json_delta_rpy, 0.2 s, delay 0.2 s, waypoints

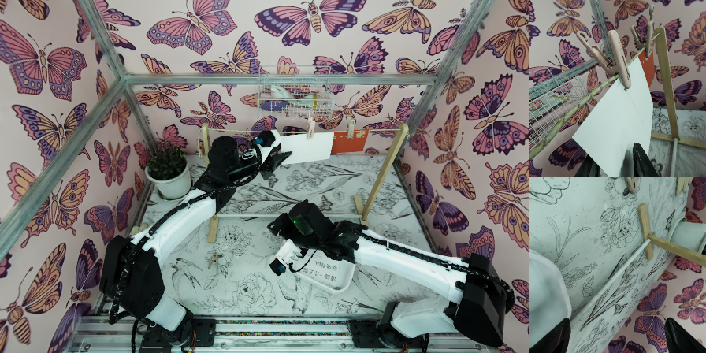R 234 12 177, 42 55 -72, 32 66 68, 79. L 387 1 389, 47 -88 3, -84 -46 -28, 26. Camera -117 57 865, 65 0 -76, 1 -100 0

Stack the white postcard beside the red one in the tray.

{"right": {"position": {"x": 1.5, "y": -45.2, "z": 41.7}, "rotation": {"roll": 5.6, "pitch": 2.1, "yaw": -3.3}, "grip": 0.87}, "left": {"position": {"x": 8.8, "y": -3.7, "z": -13.6}, "rotation": {"roll": -1.1, "pitch": -3.1, "yaw": -6.4}, "grip": 0.29}}
